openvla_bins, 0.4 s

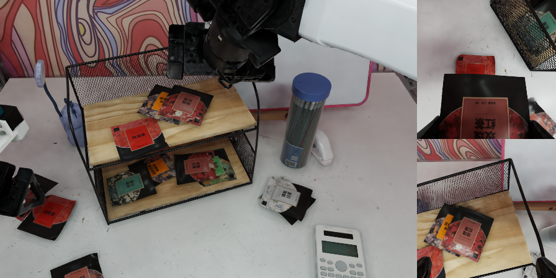R 9 -109 511, -13 2 99, 99 1 13, 93. L -300 85 538, 19 35 91, 96 14 -26, 73. Camera 572, -2 -70 -71

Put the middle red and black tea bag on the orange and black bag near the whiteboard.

116 127 145 121 146 150 255 126 149 158 126 124 124 183
